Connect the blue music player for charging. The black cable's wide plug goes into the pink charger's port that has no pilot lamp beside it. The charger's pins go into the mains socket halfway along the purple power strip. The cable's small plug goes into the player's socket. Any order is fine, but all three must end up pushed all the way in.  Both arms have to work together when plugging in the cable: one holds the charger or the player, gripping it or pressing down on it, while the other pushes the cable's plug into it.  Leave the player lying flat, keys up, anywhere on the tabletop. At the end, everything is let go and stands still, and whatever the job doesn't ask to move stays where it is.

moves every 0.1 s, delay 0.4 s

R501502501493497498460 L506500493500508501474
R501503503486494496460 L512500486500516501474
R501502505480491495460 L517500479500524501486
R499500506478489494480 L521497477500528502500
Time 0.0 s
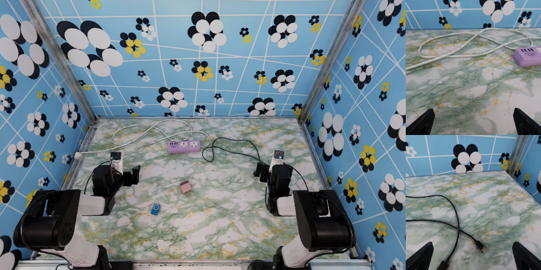C550 R572702379515536592599499484092 L417706377511543589599495490093

R498507502475488494490 L525496476501531502500
R497514497472487493500 L528498474501533502500
R497516494471487493500 L529500472500533501500
R497516494471487493500 L529500471500533501500
R497518493470487494500 L528498471500533501500
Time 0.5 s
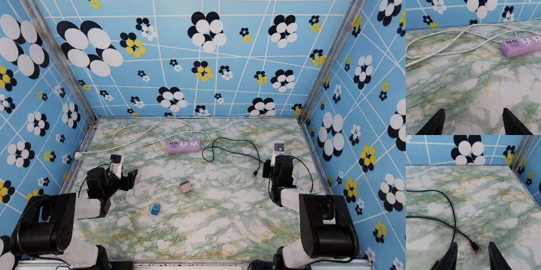C550 R574701382511553584599491493035 L421706372532544584594496466068

R498520492469487494500 L527495473501533501500
R498518491469487494500 L526493474502533501500
R499516490470487494500 L526493472502534500500
R499515489470488494500 L525494469501533499500
R499514488470488494500 L524495468500533499500
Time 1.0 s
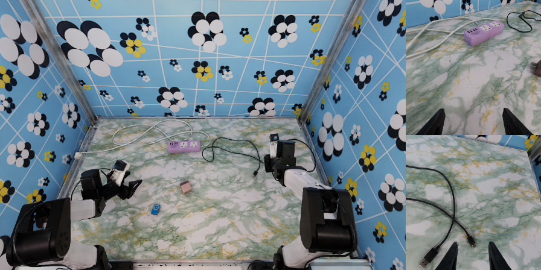C550 R574702384507573568598483508035 L428707363556547568579496438068

R500513487470488494500 L524498466499533498500
R501512486470488494500 L524500465498532498500
R502512485469488493500 L525499463497532497500
R502511484469488493500 L525497461497532497500
R501510483469488493500 L526495461497532496500
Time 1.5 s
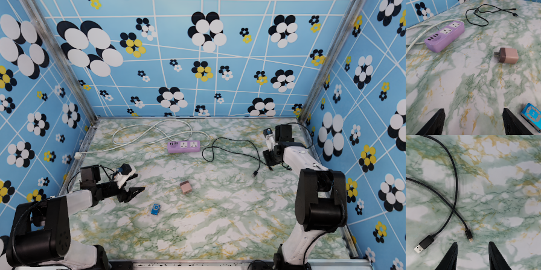C550 R575704387505590543594481527035 L435705357575548545551501414068

R500509482468488493500 L525494461497531496500
R500509481468488493500 L524492461496530495500
R500509480469489493500 L521491463496528495500
R500507476474491495500 L515492469496521495500
R499508475477493496500 L511497474495515496500
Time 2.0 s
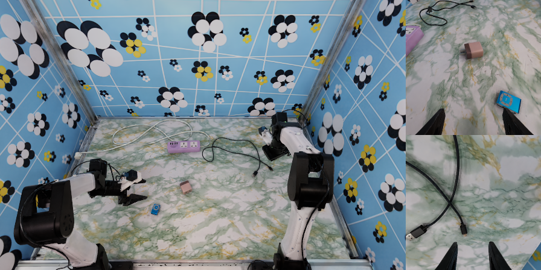C550 R577706390509598517589484543035 L442707348584552515516502401068

R499509476480494498500 L508501479495511497500
R498509481483495498500 L507504483494509498500
R498511482484496499500 L506504487495507498500
R497509484485496499500 L505503488495506498500
R497508485486496499500 L505502489495505498500
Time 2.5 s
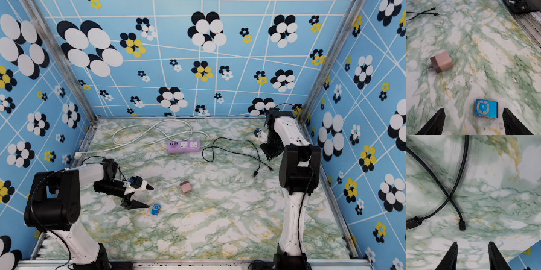C550 R578709389514599495584491554035 L448707340586551492489503401068

R497508486486496499500 L505503488494506499500
R497507485487497499500 L505501489494505499500
R497504485489497500500 L503499491494503498500
R497502484490498500500 L502496492494501498500
R497500485492498500500 L502496492494501498500
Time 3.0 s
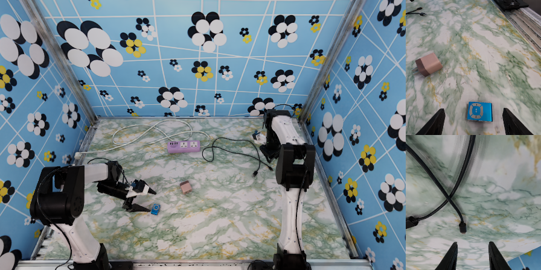C550 R578713389515598487582495556035 L449710338585551486482503402068

R497500487492498500500 L502495492494501498500
R497501487492498500500 L502495493494500498500
R497501487493498500500 L502495493493500498500
R497501487493498500500 L502495493493500498500
R497501487493498500500 L502495493493500498500
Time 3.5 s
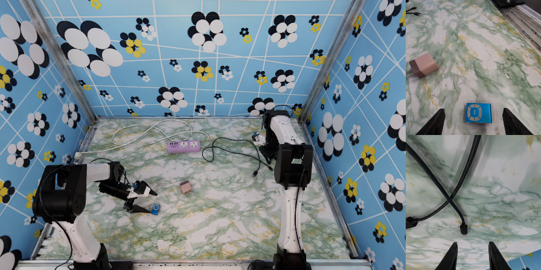C550 R578714389515597484582496557035 L450711338584551484480504402068

R497502487492498500500 L502495493493500498500
R497501487493498500500 L502495493493500498500
R497501487493498500500 L502495493493500498500
R497501487493498500500 L502496493494500498500
R497501487493498500500 L502496494495500498500
R497501487493498500500 L502496496497500498500
R498501488493498500500 L502497497
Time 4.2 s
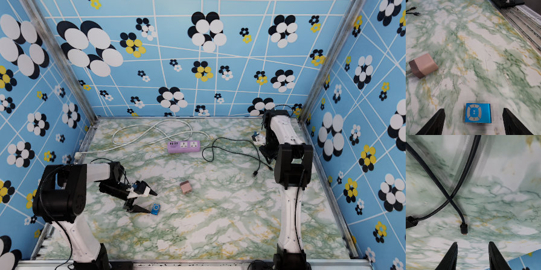C550 R578713389515597484582496557035 L450711338584551483479502402068

R498502490494498500500 L502497498
R499502494496499500500 L502497499
R500502496 L502497499
R500502498 L502497499
R500502498 L502497499
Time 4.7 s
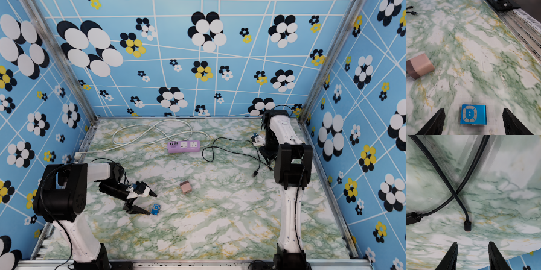C550 R577713386516597480581499558035 L450711336584550482479500402068

R500502498 L502497499
R500502498 L502498499
R500502498 L502498499
R500502498 L502498500
R500502498 L501498500
R500502498
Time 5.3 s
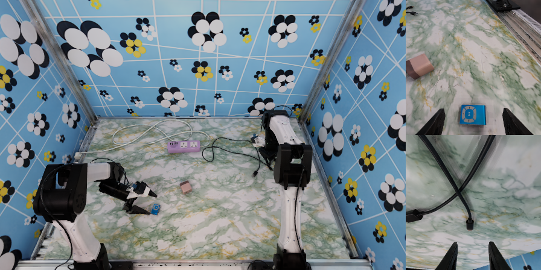C550 R577713386516597479581499559035 L450710336585550481479499402068

R499508497497501500500 L503505500500501500500
R498513497495501500500 L504511501500502502500
R498518497496502500500 L505516501501503502500
R497518498497502500500 L504519503502502503500
R498510500 L501515504502501503500
R499511502 L500516503502500503500
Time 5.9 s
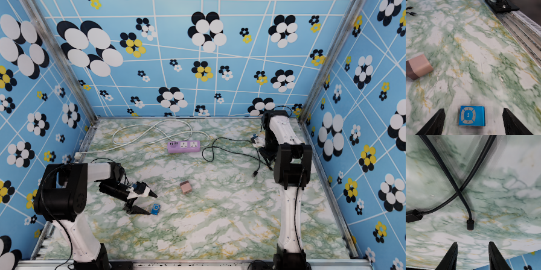C550 R577716385516596476581501559035 L451712335584549479477497403068

R499513502 L498516502502500503500
R499515502 L498517500
R499512502 L498515498
R499508503 L498514497
R499505503 L498514498
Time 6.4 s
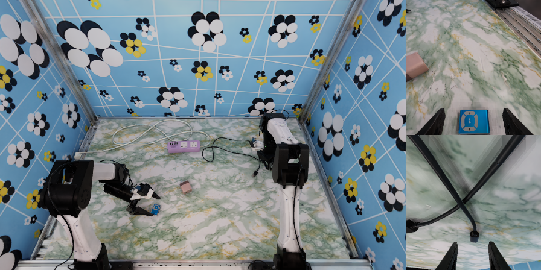C550 R576719384516595474581503559035 L452715336584550478476499403068

R499504503 L498516497
R499504502 L498517497
R499504502 L498514496
R499504502 L498510497
R499504502 L498508497
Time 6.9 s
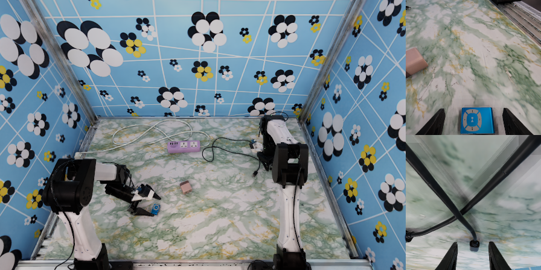C550 R576721384516595474581503559035 L452719337584550479476500403068

R499504502 L498507497
R499504502 L498507496
R499504502 L498507496
R499504502 L498507496
R499504502 L498507496
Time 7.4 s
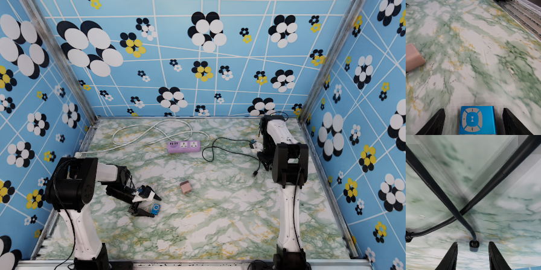C550 R576721384516595474581503559035 L452720337584550479476500403068

R499503501 L498507496
L498506497
L499504498
L499502499
hold
hold
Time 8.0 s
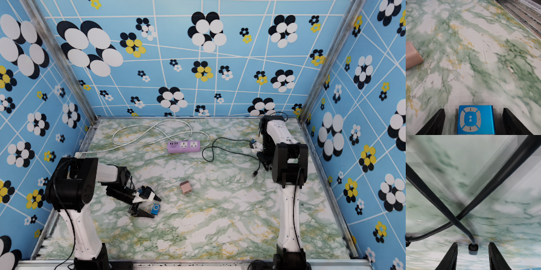C550 R576722385516595474582502558035 L452722336583552479476499403068

hold
R500501500500500500466 L500500499500500500460
R500501500500500500466 L500500499500500500460
R499501499500500501485 L500500500500500500460
R499501499500500501492 L500500500500500500462
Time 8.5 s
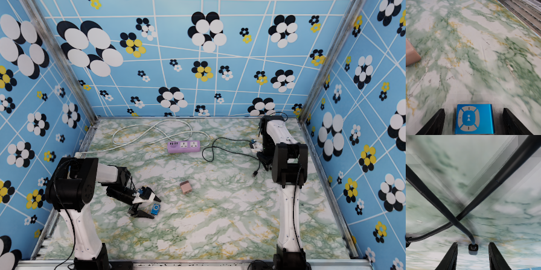C550 R577722385516595474582501558025 L452722336583552479476499403058

R499501499500500501492 L500500500500500500462
R499501499500500501492 L500500500500500500462
hold
hold
hold
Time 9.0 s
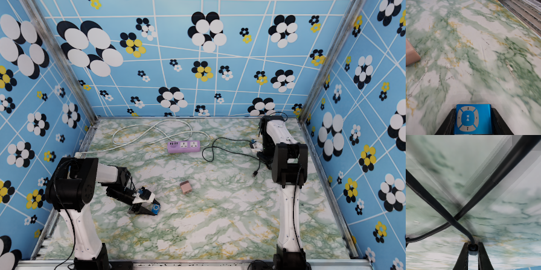C550 R577722385517595475582501558010 L452722336583552479476499403040

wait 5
R497479498504503501492 L503485501500499500490
R494457498508505501491 L505471502500498500490
R488455495509513502491 L515461504500494500490
R483455496511519502491 L523455507500491499490
R479465493510523503491 L533462509499487499490
R477477490507526504491 L539470513498483497490
R476484492507528504491 L542479518498480496490
R476484496508529504491 L542482524500478495490
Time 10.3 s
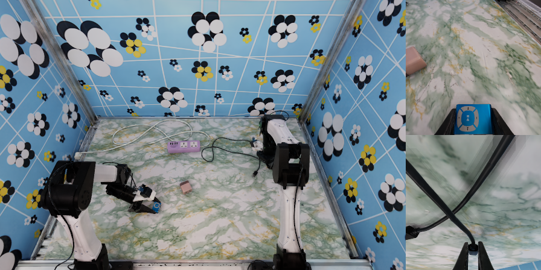C550 R575716384515597479586498550010 L455715336582554481478500402040

R476482498509529504491 L542484530502477495490
R476480500509529504491 L542486533504477496490
R477480499508529504491 L543485536506477496490
R477481499507530504491 L543483536508476496490
R476481499506530504491 L543482536508476496490
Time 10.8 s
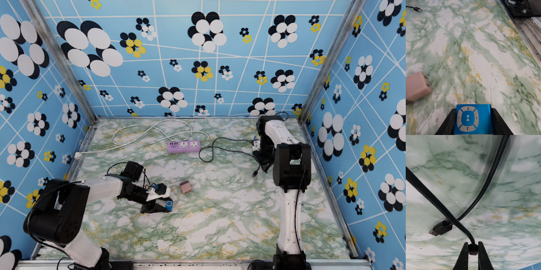C550 R566716378506597477598499521010 L469711335583555492495493400040

R476481499506530504491 L542483536508475496490
R476481499506529505491 L541485536507475495490
R476481499505529505491 L541485536507475495490
R476481500504529505491 L543480538509475494490
R475482500503529504491 L545475540510475493490
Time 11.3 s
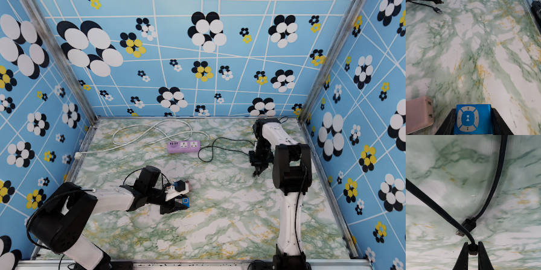C550 R558716375496597478599501487010 L485712339581558509516493402040

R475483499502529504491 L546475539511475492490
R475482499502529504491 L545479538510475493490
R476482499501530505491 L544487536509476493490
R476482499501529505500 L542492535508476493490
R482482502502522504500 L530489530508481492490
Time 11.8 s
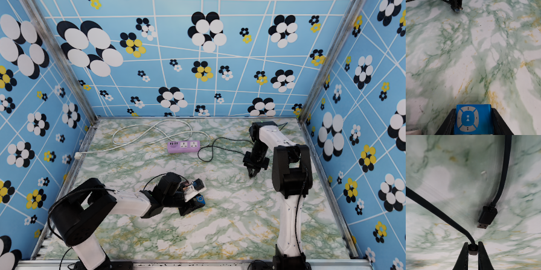C550 R550716371486597478589502455010 L500715344574561528538495408040

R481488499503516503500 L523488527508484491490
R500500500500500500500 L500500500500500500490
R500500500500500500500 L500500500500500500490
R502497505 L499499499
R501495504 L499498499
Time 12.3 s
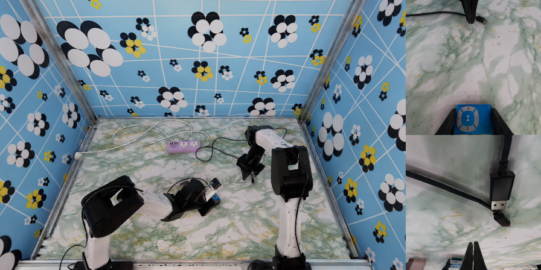C550 R542717368478595479572501431000 L512721348566563542556498417040

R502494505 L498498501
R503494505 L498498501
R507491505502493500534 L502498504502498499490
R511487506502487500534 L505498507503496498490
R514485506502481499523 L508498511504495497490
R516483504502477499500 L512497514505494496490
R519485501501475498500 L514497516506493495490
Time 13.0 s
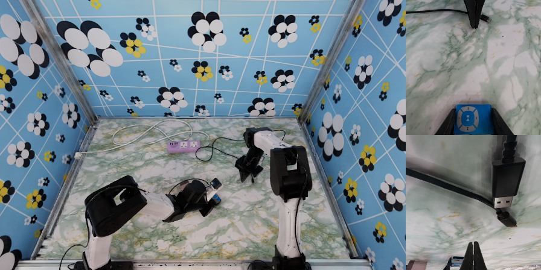C550 R541718367478595478573501432011 L512722348565562543556498417040

R520487499500474498500 L513497517507492495490
R520489500500474498500 L512497518507491495490
R520491500500475498500 L511496518507491496490
R516491499500481498500 L508496515505493497490
R515491500500482498500 L504498512504494498490
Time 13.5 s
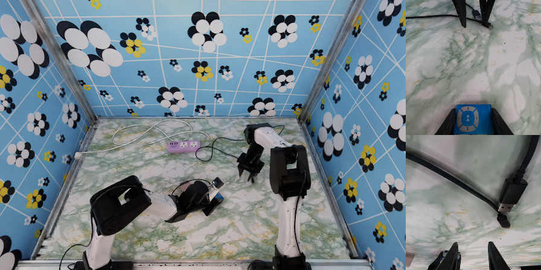C550 R545715369484595475589503454034 L516722351566558548560498420040

R515491501500482498500 L502499510503496498490
R514491502501483498500 L501500509503496499490
R515491502501482499500 L501501508503497499490
R516491501501482499500 L501502508503497499490
R515490502500483499500 L501502508503497500490
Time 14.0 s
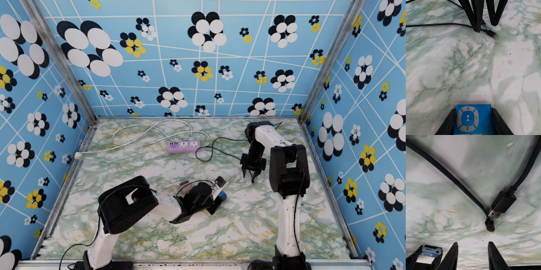C550 R549715369490596472596502473034 L518722353565555552563499422040

R512491502500487498500 L500502507503497500490
R509491502500492499500 L499502507502497501490
R507492501500495499500 L499502506502498501490
R506492501500497499500 L499503506502498501490
R506492501 L499502506502498501490
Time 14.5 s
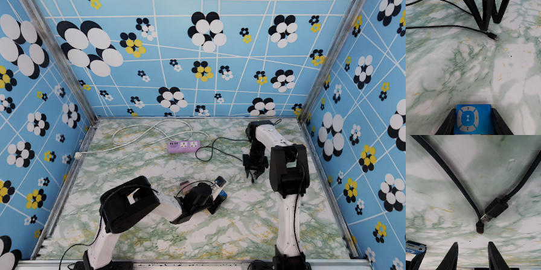C550 R552715369496596472600502492034 L519722354566554553564499423040

R505492501 L499502506502497501490
R505492501 L499502506502497501490
R505492501 L499502506502497501490
R505492501 L499502506502498501490
R505492501 L499502506
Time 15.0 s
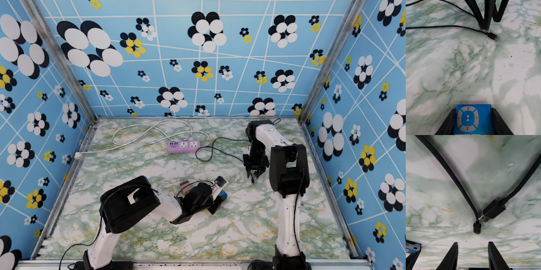C550 R553715369497596472600502495034 L519722354565553553564499423040

R505493501 L499503506
R504493500 L499502505
R504493501 L499502505
R504494501 L498503505
R504494501 L499502505
R503494501 L499502505
R503494501 L499502505
R503494501 L499503505
R503494501 L499502505
R503494501 L498502504
R503494501 L498503503
R502495501 L498503503
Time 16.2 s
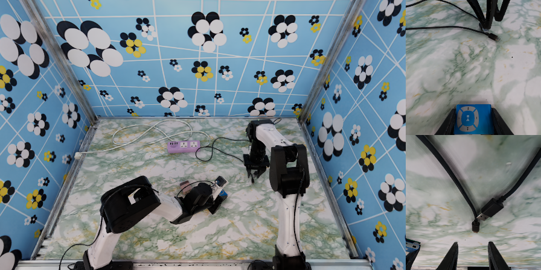C550 R553714369497596471600502495034 L519722354565553554564499423040

R502497500 L498502503
R500498500 L498502503
L498503503
L498503503
R500504501 L498502503
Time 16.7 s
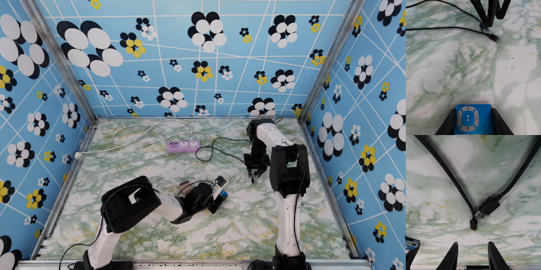C550 R554713369498596471600501496034 L519722354565553554564499423040

R501509501 L498502503
R501513501 L498502503
R501516501 L498502503
R501518501 L497503503
R500515501 L498502503
R500515501 L498502502
R500516501 L498502502
R500517500 L498502501
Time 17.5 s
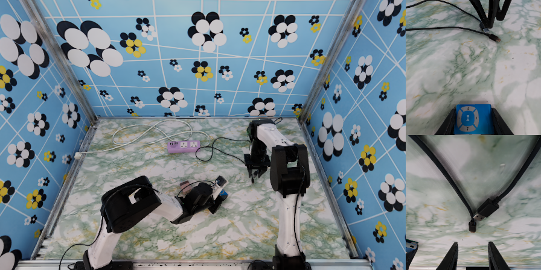C550 R554715369498596472600501496034 L519722355565553554564499424040

R500517500 L498502501
R500514500 L499502501
R500511501 L498502502
R500509500 L498502502
R500509500 L498502501
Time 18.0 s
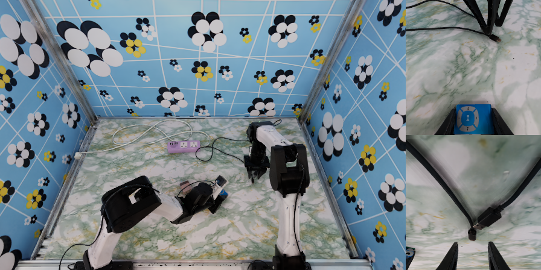C550 R554718369498596472600501496034 L519722355565553555565499424040

R500509499 L499502501
R500509499 L499502501
R500509499 L498502501
R500509499 L498502501
R500508499 L498503501
R500509499 L498502501
R500507499 L498502501
R500506500 L498502501
R500505500 L498502501
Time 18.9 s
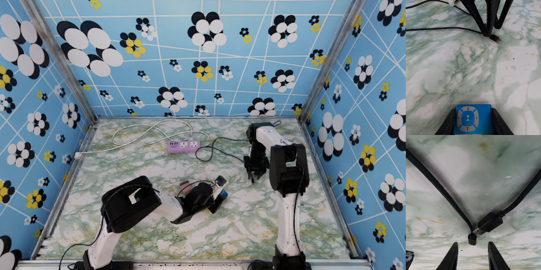C550 R554719370498596472600501496034 L519722355565553555565499424040

R500505499 L498503501
R500505499 L498502501
R500505499 L499502501
R500505500 L499502500
R500504500 L499502500
R500504500 L498503500
R500503500 L498502501
R500503500 L498502501
R500503499 L499502500
R500503499 L499503500
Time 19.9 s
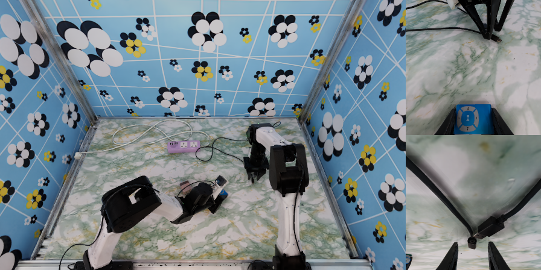C550 R554720370498596472600501496034 L519722355565553555565500424040

R500503499 L499502500
R500503500 L498502501
R500503500 L498502500
R499504499 L499503500
R498506496499500500500 L499503500
R497506495498500500500 L498502500
R498504497 L498502500
R499503499 L499502500
R499502499 L499502500
L498502500
R499501500 L498502500
R499501500 L498502500
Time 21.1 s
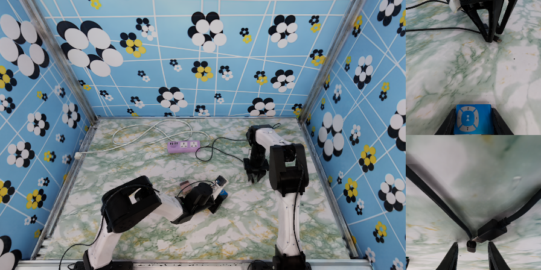C550 R554721368498596470600501496034 L519722355565552555565500424040

L498502500
R499501500 L498502500
R498501500 L499502500
L499502500
L499502500
L499502500
L499502500
L499502500
L499502500
L499502500
L499502500
L499502499
L499502499
L499502499
L499502499
L499502499
L499502499
L499502500
L499502499
L499502499
L499502499
R500502499 L499502499
R500503499 L499502499
R500503499 L499502500
R500503499 L499502500
R500503499 L499502499
R500503500 L499502499
R500503499 L499502499
R500503499 L499502499
R500502499 L499502499
R500502499 L499502499
R500502499 L499502500
R500502499 L499502500
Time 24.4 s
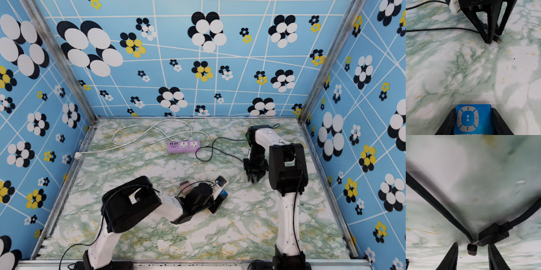C550 R554722369498596470600501496034 L519722355565552555565500424040

R500502499 L500502499
R500502499 L500502499
L499502499
L499502500
R500502499 L499502500
L499502500
L499502499
L499502499
L499502499
R500502499 L499502499
R500502499 L499502499
L499502500
hold
L499502499
hold
R500502499500500500466 L499502499
R500502499500500500466 L499502500
R500501500500500500486
R500501500500500500492 L499502499
R500501500500500500492
R500501500500500500492
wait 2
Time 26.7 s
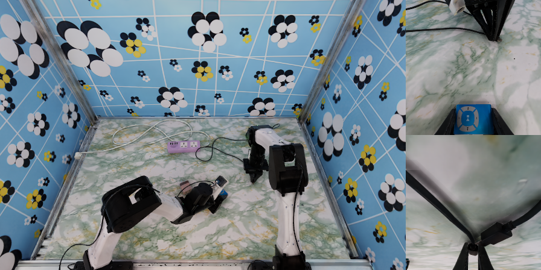C550 R554722368498595470600501495010 L519722355565552555565500424040

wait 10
R493494498500505501491
R486487495501510502491
R482486495501516503491
R478485495502521505491
R478484499504524506491
R479483502505526506491
R479482505506527506491
R479481507507527506491
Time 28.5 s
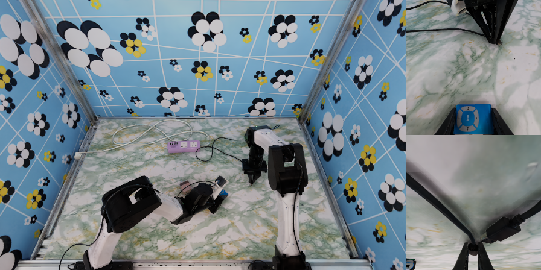C550 R551722366495595469599500484010 L519722355565552555565500424040

R479481507507528507491
R480480508507528507491
R480480509507528507491
R480480510507528506491
R478483507507524506491
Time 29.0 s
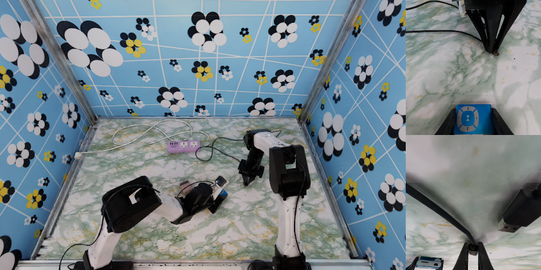C550 R544721364481595475587505452010 L519722355565552555565500424040

R478485505507520505491
R479486504507516505491
R484486507507512504491
R488486508507508504491
R491486507507505503491
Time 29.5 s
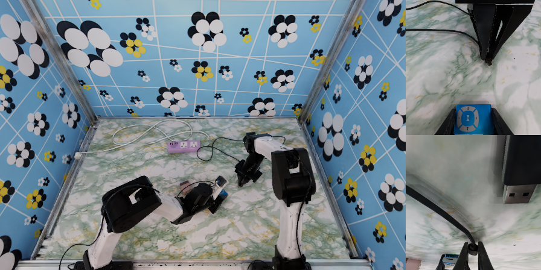C550 R538721363473595483571508431010 L519722355565552555565500424040

R492486505506503503491
R491487503506501502491
R491488502505501502491
R491488501505501502491
R494488503504501502491
